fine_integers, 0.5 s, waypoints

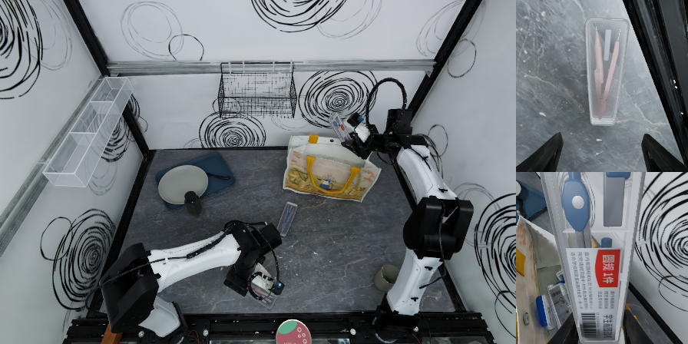R 536 -261 261, 66 54 -52, 73 -62 28, 40. L 131 96 86, 0 1 -100, -86 50 1, 76. Camera -129 60 892, 64 -1 -77, -2 -100 0
53596,-26125,26141,-22702,-12659,-14381,3977,13137,9567,8609,-15623,27216,170,7637

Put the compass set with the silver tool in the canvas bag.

50349,-23665,26330,-24084,-10549,-12390,7262,13144,9568,8611,-15625,27209,170,7684
